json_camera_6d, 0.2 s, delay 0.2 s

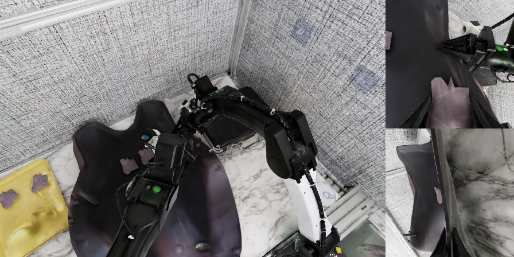R -63 16 747, -78 52 35, 61 50 62, 7. L -37 68 635, 14 -27 95, 68 -67 -29, 50. Camera 752, -1 -53 -85
{"right": {"position": [-0.063, 0.016, 0.747], "rotation": [-0.147, -0.695, 0.704, 0.610, 0.497, 0.618], "gripper": 0.007}, "left": {"position": [-0.037, 0.068, 0.635], "rotation": [-0.720, -0.689, -0.089, 0.680, -0.673, -0.293], "gripper": 0.050}}

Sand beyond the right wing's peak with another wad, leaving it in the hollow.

{"right": {"position": [-0.063, 0.016, 0.746], "rotation": [-0.147, -0.695, 0.704, 0.606, 0.499, 0.619], "gripper": 0.001}, "left": {"position": [-0.057, 0.112, 0.680], "rotation": [-0.906, -0.424, -0.012, 0.404, -0.854, -0.328], "gripper": 0.010}}
